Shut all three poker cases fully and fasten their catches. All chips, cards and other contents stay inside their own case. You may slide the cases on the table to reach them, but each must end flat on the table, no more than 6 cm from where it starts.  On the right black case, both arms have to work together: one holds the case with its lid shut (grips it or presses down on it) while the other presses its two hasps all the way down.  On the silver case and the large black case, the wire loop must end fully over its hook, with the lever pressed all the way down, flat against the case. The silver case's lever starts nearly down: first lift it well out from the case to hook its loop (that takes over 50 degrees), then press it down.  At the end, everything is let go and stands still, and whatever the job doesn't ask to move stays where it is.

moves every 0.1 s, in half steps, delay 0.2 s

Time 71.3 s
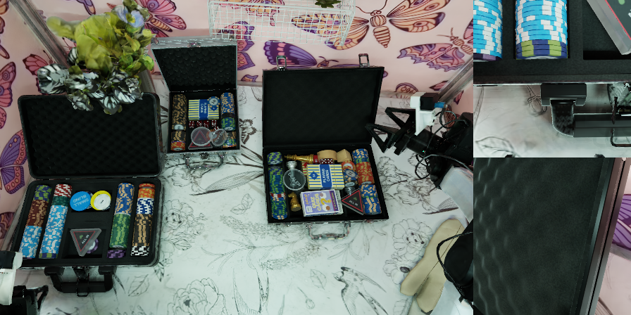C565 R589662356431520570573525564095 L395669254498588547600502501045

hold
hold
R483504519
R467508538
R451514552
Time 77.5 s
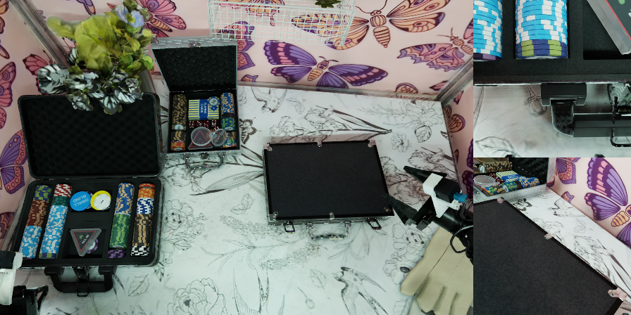C565 R583653310431523569566481573075 L395669254498588547600502501045

R445488518486510509500
R428490518485508512500
R443490514490506508500
R449488519490508508504
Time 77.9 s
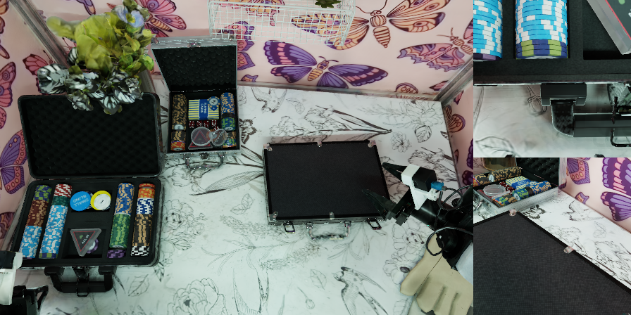C565 R572653312429524566566491574075 L395669254498588547600502501045

R446488520491510510500
R428492520487508511500
R445492514491508510500
R451490518491510510500
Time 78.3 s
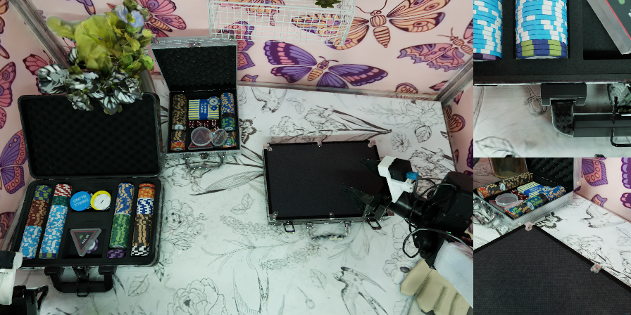C565 R561653315427525563565500576078 L395669254498588547600502501045

R447494519487510511500
R430498524485508512500
R447500517489508510500
R451502522487510511505
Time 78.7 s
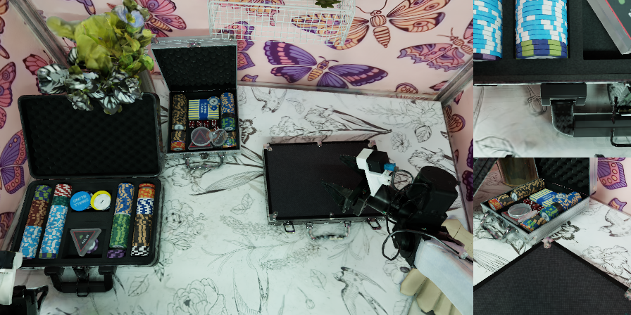C565 R550653317425524561564507576078 L395669254498588547600502501045

R448498527487512511505
R433496531488510513500
R448490527493508509500
R452484532493510511500
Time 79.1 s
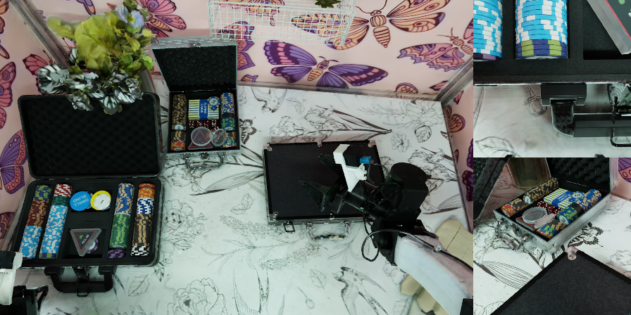C565 R538655318423526558563518576082 L395669254498588547600502501045

R447482534493510511500
R433486537490510514500
R446488526493508511500
R449488529493510511506
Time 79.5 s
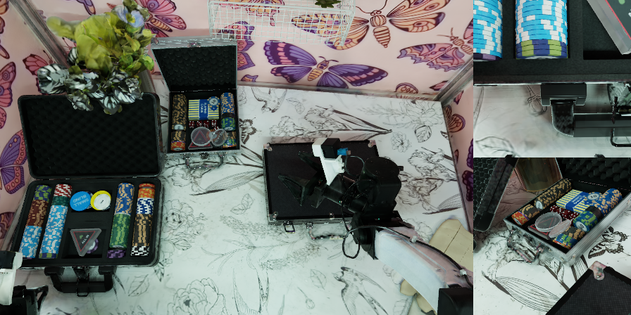C565 R527655321421526556561526575082 L395669254498588547600502501045

R446484533492510514506
R432482540491510516500
R445482529494508513500
R446484528494510513500
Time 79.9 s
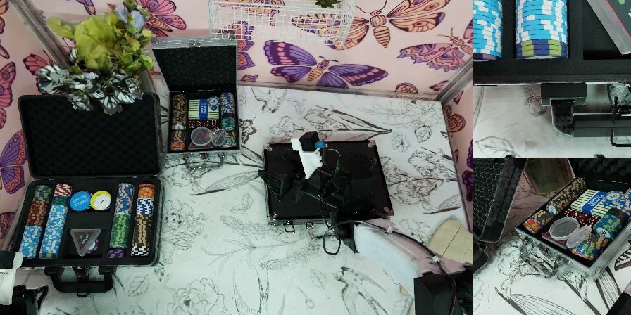C565 R516656323419525553559534573088 L395669254498588547600502501045

R443484531492510514500
R431484538491510516500
R444484527494508513500
R446484526494508513505
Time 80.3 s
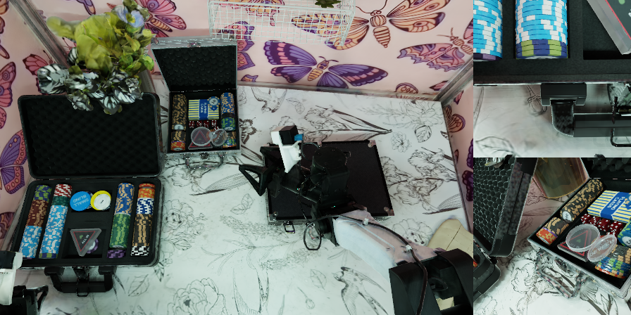C565 R505657326418524551556542571088 L395669254498588547600502501045

R443482531492510514505
R429482539491510516500
R444484527494508513500
R445490524490508514500
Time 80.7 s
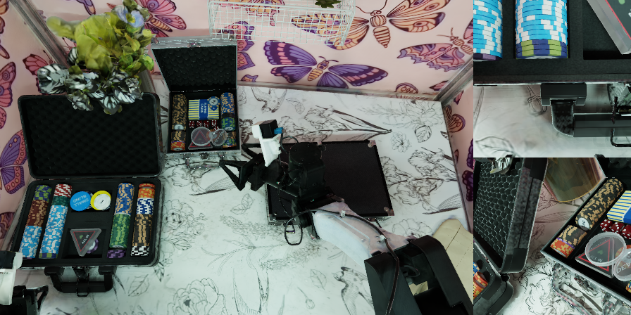C565 R494657328416523549554549569092 L395669254498588547600502501045

R443490531488508515500
R429490539487508517500
R444490527490508512500
R443496525488506513500
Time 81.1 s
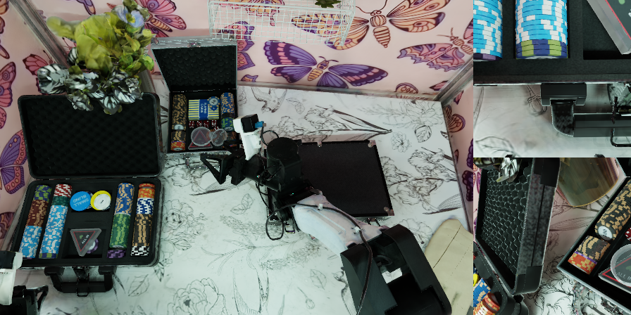C565 R483657332414520547550556566092 L395669254498588547600502501045

R442500534486508514500
R435500543485508516500
R450504531485508512500
R458504526487506511500
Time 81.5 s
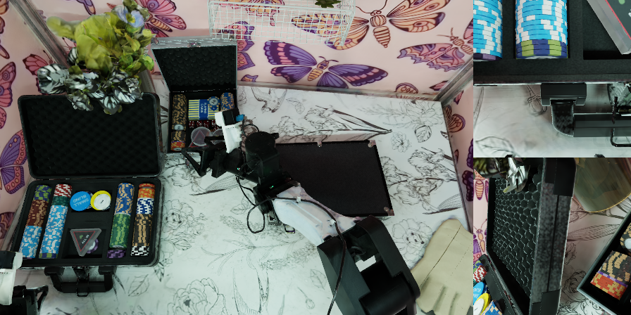C565 R472658335412517545545563563092 L395669254498588547600502501045

R467500527489506510500
R469498531491508510500
R471500526490508508500
R475500520492506507500
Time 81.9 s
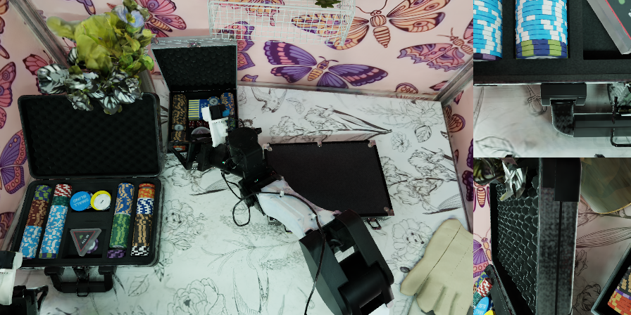C565 R464659338411516543541569559092 L395669254498588547600502501045

R479498518494506507500
R483498519496506506500
R485498518496506506500
R485496516498506505500
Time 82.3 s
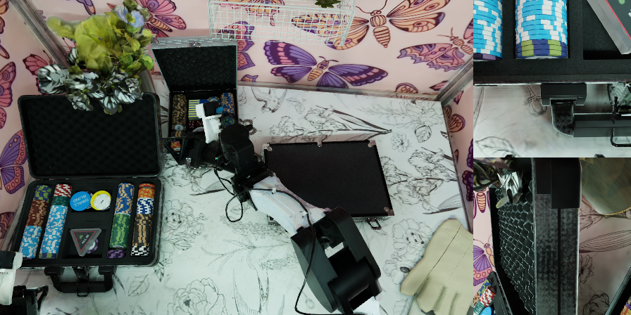C565 R460660341411515542539572557092 L395669254498588547600502501045

R482498515498506505500
R487496511498506505500
R493494509499506503500
R499494509499508503500
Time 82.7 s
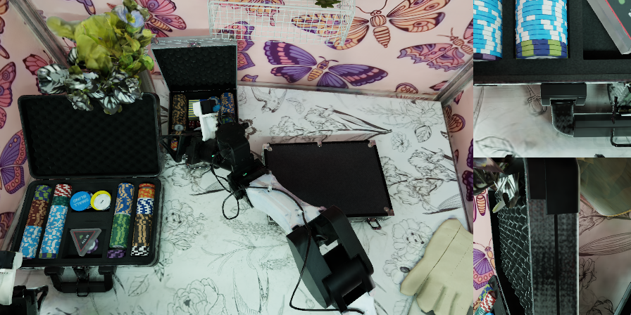C565 R458661342410515542538574555092 L395669254498588547600502501045

R500492511501508502500
R500490511501508504500
R500490511503506503500
R499490509503506503500
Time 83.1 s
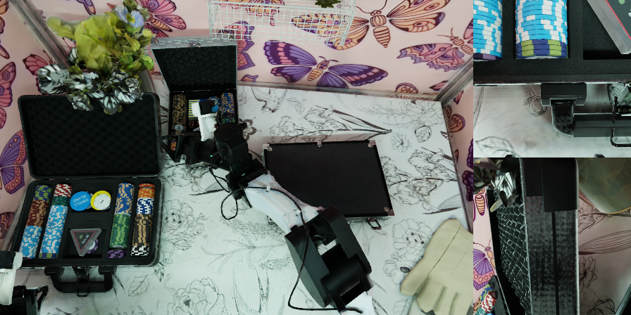C565 R457662342411515542538575554092 L395669254498588547600502501045

R498490507
R499494503
R499494503
R500496500
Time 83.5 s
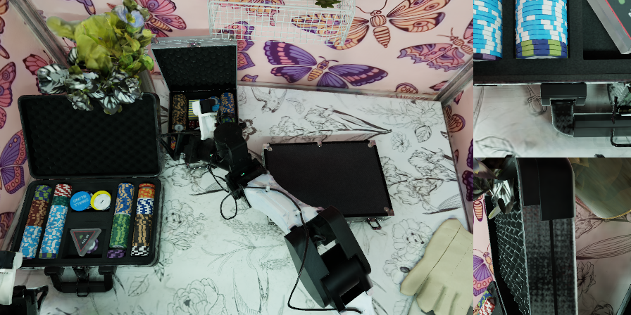C565 R457661343412515544539575553092 L395669254498588547600502501045

hold
hold
hold
hold
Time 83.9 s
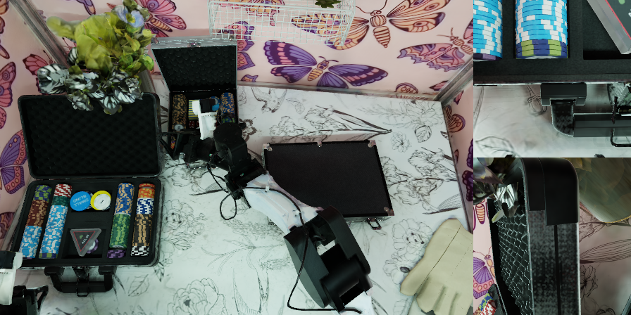C565 R457660343412513545539575554092 L395669254498588547600502501045

hold
R477506508499496498500 L497500492500508500500
R453510517499492498500 L496500482500518500500
R434514522499490496500 L494500477500526500500
R428524518495488493500 L497494480502534499500
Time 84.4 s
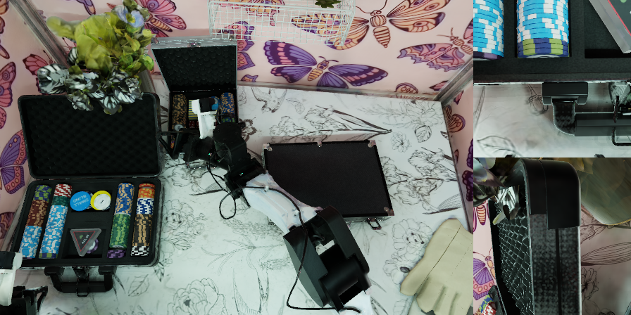C565 R456659345412512545538574555092 L394670253497589546600502501045

R434526511494488489500 L495486485506540504500
R441526507494488489500 L495484485508542505500
R467516491491490488500 L497486492508532505500
R488506479491492488500 L502486499508522504500
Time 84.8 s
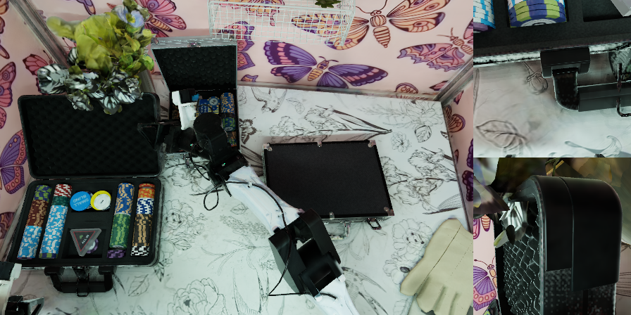C565 R444659350410509542534573559092 L393671248504590543599500490045

R498490477501494485500 L505486507507514502500
R502456482515492484500 L503484508507508502500
R500410487529492485500 L501484508506504500500
R500392489538490486500 L499484509506504500500
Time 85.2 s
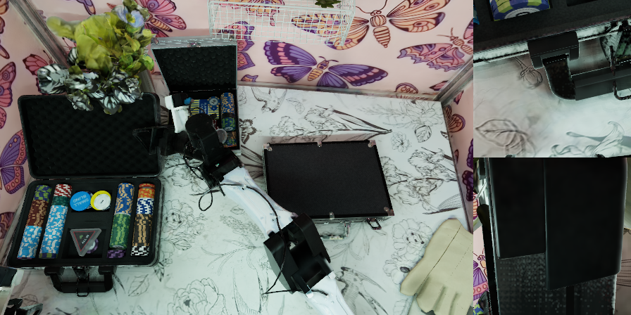C565 R441664348409515539537573557092 L393672246508590543598501479045

R499376481546486485495 L498488507506502500500
R500366470554484485495 L501494504
R502366454556480484495
R503372444558476485500
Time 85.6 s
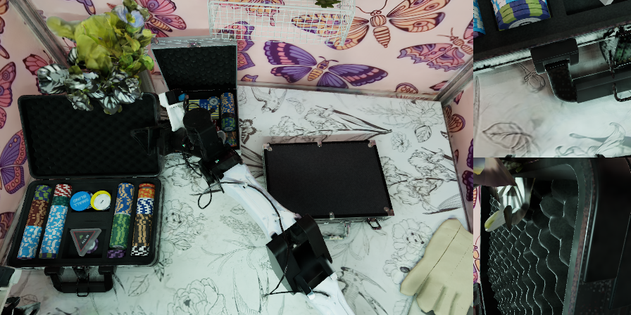C565 R441660348409519538541562567090 L392670247508589545597502478045

R499364432564474487500
R493366441554476495500
R489364434557474498500
R484364423563474498495
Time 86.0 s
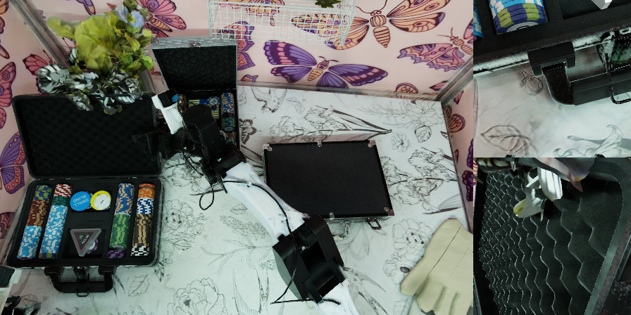C565 R444656344410524537544543578087 L393670247509588546597502477045

R483370430554476502495
R479368418558474502500
R473376431549476506500
R474378418555476503500
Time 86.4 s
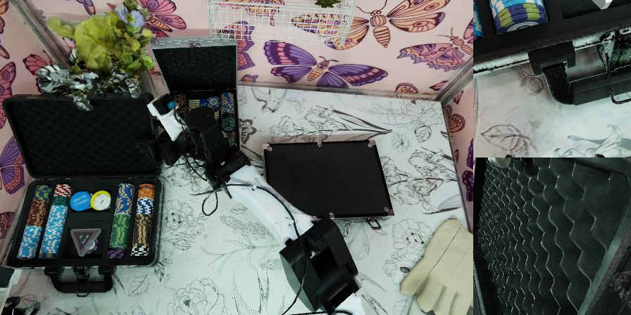C565 R446653339411526537543527586083 L393670247509588546597502478045

R475380407559474500500
R473384414552474502495
R475394409554472502495
R475408403558468500500
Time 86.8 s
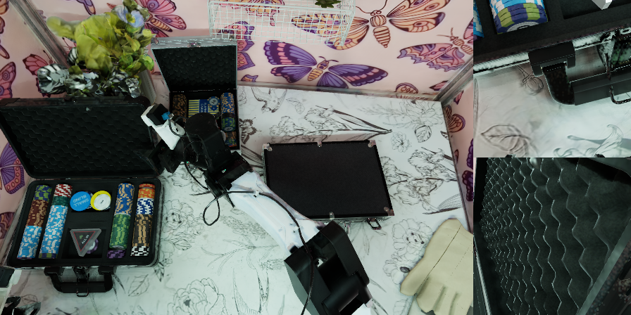C565 R446649334411525537540510591081 L393670247509588546597502478045

R477414385563464498500
R478422380564460496500
R477432379566460493500
R477442379565458491500
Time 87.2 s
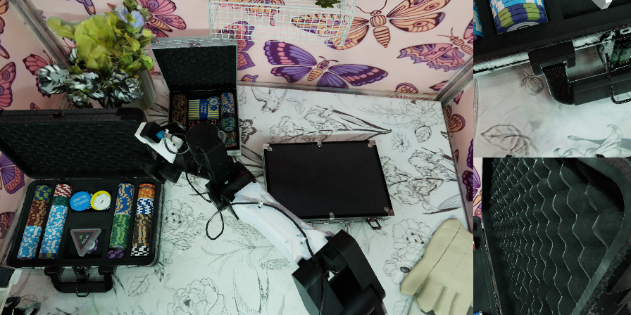C565 R447646326410523536534488593078 L393670247509588546597502478045

R475448379563456492500
R473454380561454493500
R471460385561452493500
R467466386559448493500
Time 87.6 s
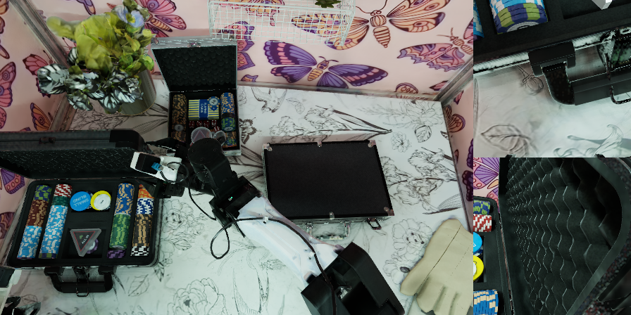C565 R448645317409523533523463590078 L393670247509588546597502478045

R465472387559446493500
R468480390557448492500
R478488399554452491500
R497488427555460493500
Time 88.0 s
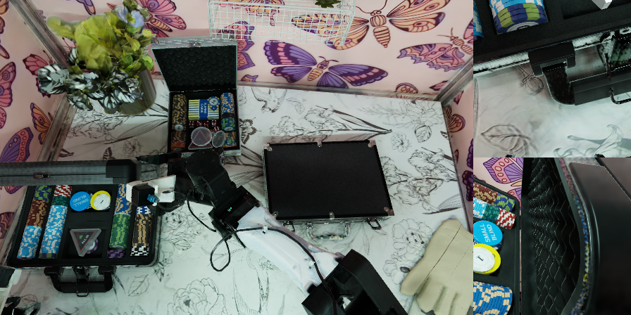C565 R445646306405522523505440580078 L393670247509588546597502478045

R509490443555466499500
R512488451555468505500
R513492455552470513500
R512494457547470519500
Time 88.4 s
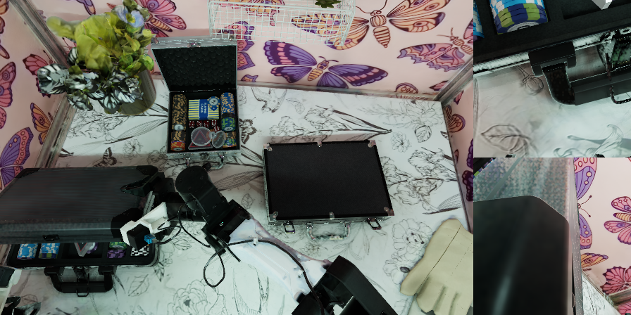C565 R442651294403525508486424563078 L393670247509588546597502478045

R510494464542470521495
R507500468535472521495
R508504469530476519500
R510496479523482515500
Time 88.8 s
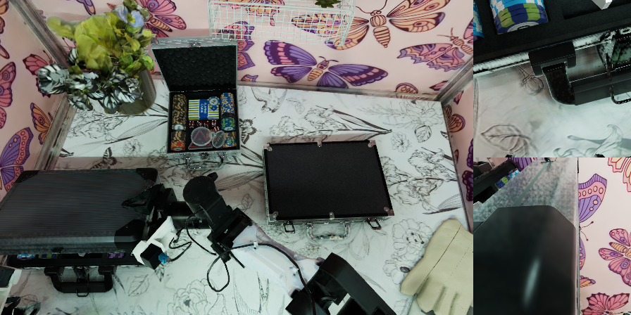C565 R442655288402519501484412545075 L393670247509588546597502478045

R511492483519486512500
R510490486517486511500
R512494485515486512500
R511500483514486510500
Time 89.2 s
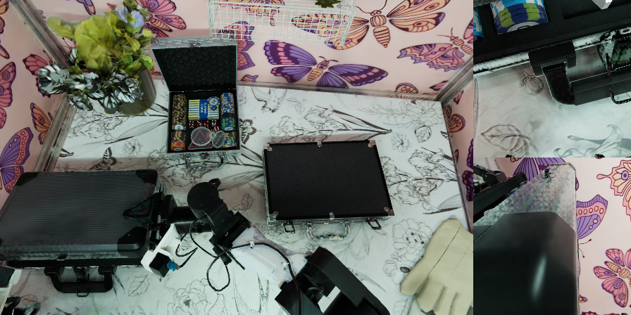C565 R442657285401514495485407535074 L393670247509588546597502478045

R513504483514486510500
R513502483512488509500
R512496487509490507500
R511492490506492504500
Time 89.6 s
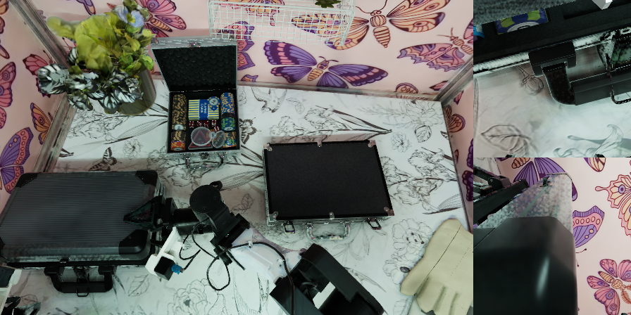C565 R443659284401511492487405528074 L393670247509588546597502478045

R510488492503492503500
R511488494501494504500
R511488494501494504500
R511488494501494504500
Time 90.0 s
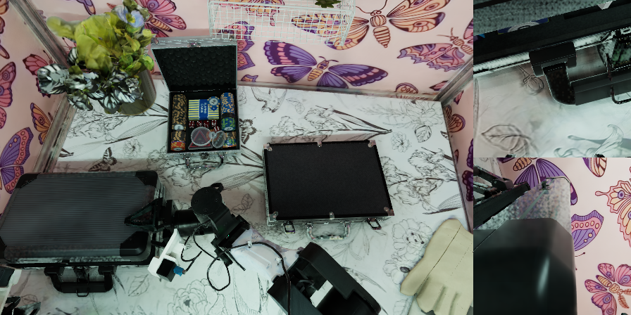C565 R443660283401510490488404526074 L393670247509588546597502478045

R511490494501494502500
R509492495
R506490498
R503490501
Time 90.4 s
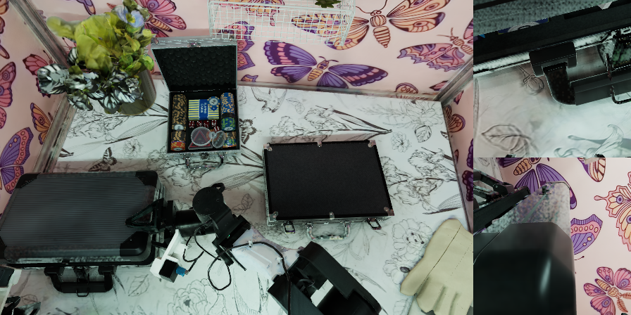C565 R443660282401509488488404525074 L393670247509588546597502478045

R501488504
R501488504
R501488502
R501490502
R501490502
R501490502
R501490502
R499494503
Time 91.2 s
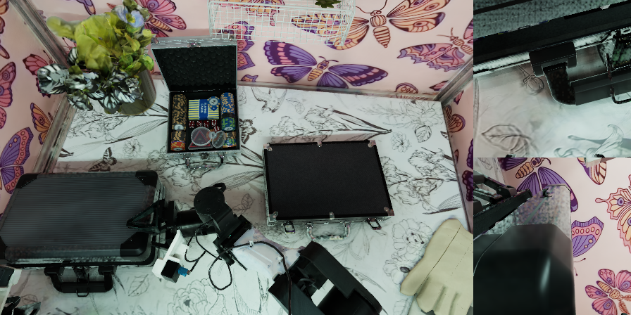C565 R444660282401509487488404525074 L393670247509588546597502478045

hold
hold
hold
R498500501500500500481
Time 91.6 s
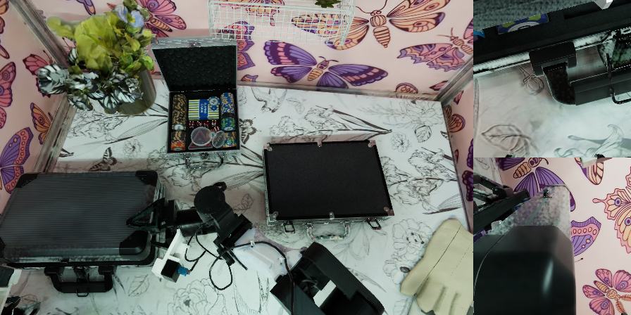C565 R444658282401509487488404525074 L393670247509588546597502478045

R498500501500500500481
R499498503501502502490
hold
R499498503
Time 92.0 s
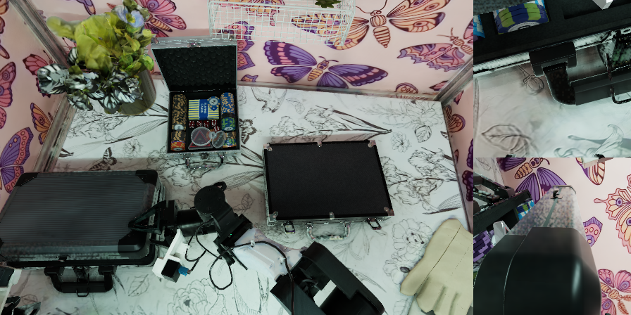C565 R444659282401509487488404526056 L393670247509588546597502478045

hold
R499498503501502502481
R498498501501500502481
R498498501503500501490
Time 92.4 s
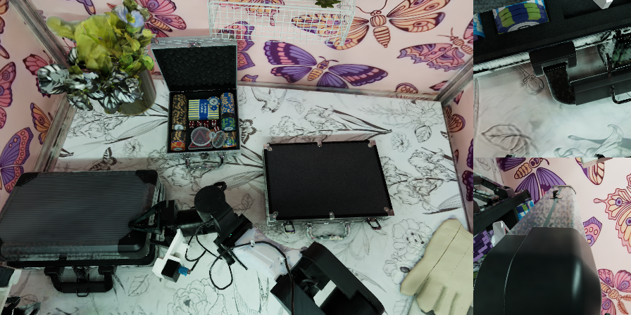C565 R444659282401509487488404526051 L393670247509588546597502478045

R497498499503500501491
R497498499503500501491
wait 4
R491498493503504501490
R484498485503510501490
R477498479503514501490
R471498472502516499490
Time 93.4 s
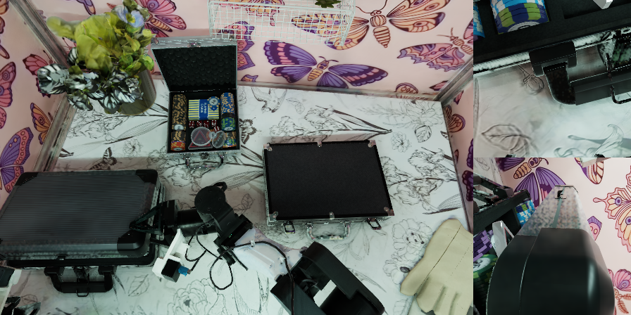C565 R444659282401508488489404526047 L393670247509588546597502478045

R464496464499518498490
R458494460497518497490
R458494460497518497490
R458494460497518497490
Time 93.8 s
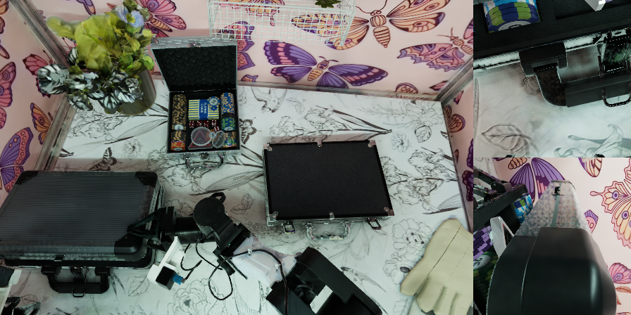C565 R443659280400507495492403524046 L393670247509588546597502478045

R469494467497512497490
R472492470497510497490
R474492471499508496490
R474494469499508496490
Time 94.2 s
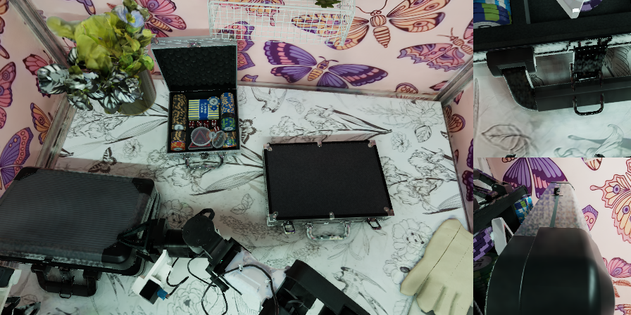C565 R438659276400507504494403526046 L393670247509588546597502478045

R477494472499506496490
R479494472499506496490
R479494472498506494490
R478494470498506494490
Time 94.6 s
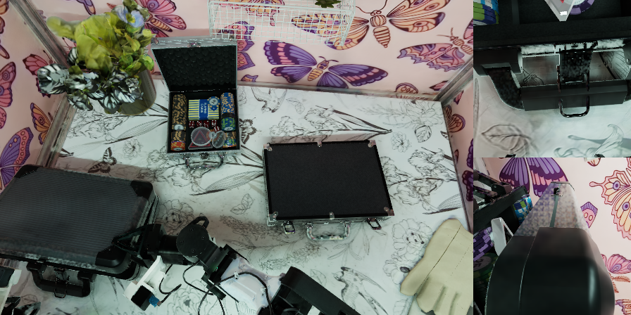C565 R436659275401507508495404526046 L393670247509588546597502478045

R478494470498506494490
R483496472498504494490
R487496477
R491498480
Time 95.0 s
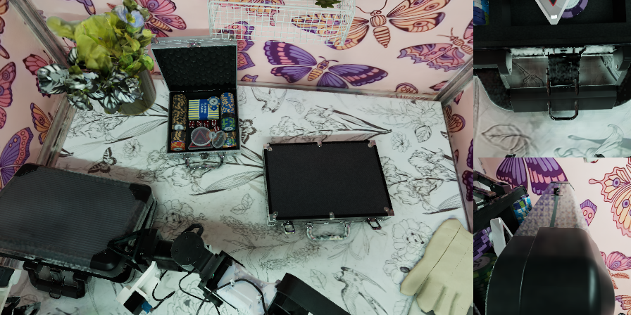C565 R434659273401507512497404527046 L393670247509588546597502478045

R491496482
R491498482500498494490
R491498482500498494490
R493498481501496496490
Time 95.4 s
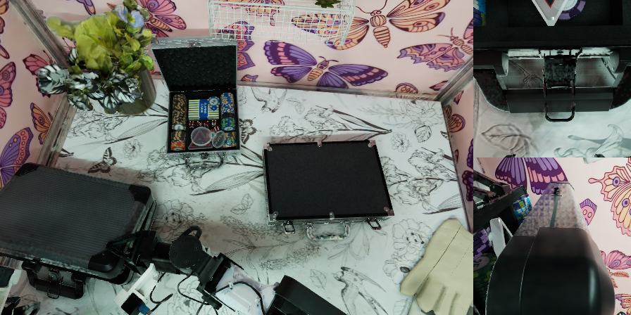C565 R434659273401507513497404527046 L393670247509588546597502478045

R495500485501496496490
R498502490502496495490
R499504492502494495490
R499504492502494495490
